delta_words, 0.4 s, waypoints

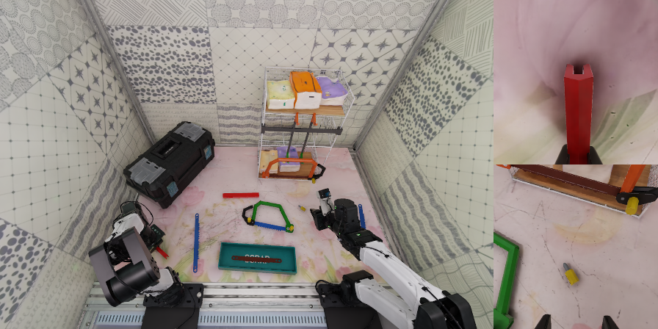R 293 780 401, -21 63 75, 96 -2 29, 39. L -353 870 281, -1 100 0, 58 0 81, 13. Camera 894, 1 78 63, 100 -1 0

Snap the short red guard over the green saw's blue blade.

R left 1 down 17 near 9 tipnear 3 ccw 2 tipright 1 open 1 L right 17 up 43 away 3 tipaway 1 cw 5 tipleft 2 close 13
